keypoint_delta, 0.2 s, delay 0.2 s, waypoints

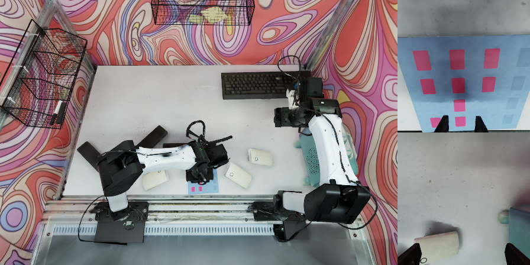R 319 736 435, 0 92 40, 100 0 0, 80. L -2 909 264, 3 100 -2, 100 -3 5, 23. Camera 945, -1 89 46, 100 1 0

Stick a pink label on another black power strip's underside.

R501500499502498501493501500 L501518498497502500487499500
